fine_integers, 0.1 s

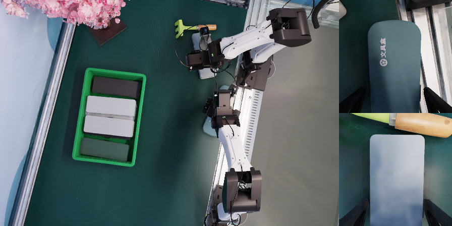R 191 -307 21, 16 -39 -91, -92 -40 0, 85. L 79 -97 28, -7 -34 -94, -98 21 0, 90. Camera 250 88 1191, 3 -10 -99, -98 -22 0
19059,-30673,2052,23854,-15673,5226,8547,7929,-9677,2786,17914,-22184,3220,8953

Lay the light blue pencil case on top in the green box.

19060,-30666,2057,23848,-15684,5222,8582,7871,-9135,1470,17990,-22227,3074,8978
